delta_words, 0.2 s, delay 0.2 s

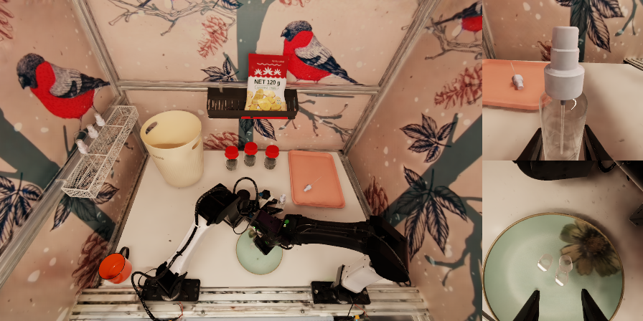R 102 843 313, -24 95 21, 71 2 70, 39. L 197 870 487, 100 3 5, 5 0 -100, 36. Camera 916, 2 75 66, 100 -3 0

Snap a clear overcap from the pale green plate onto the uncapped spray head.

R right 2 down 16 near 3 ccw 1 tipright 2 open 1 L right 0 tipaway 0 close 22
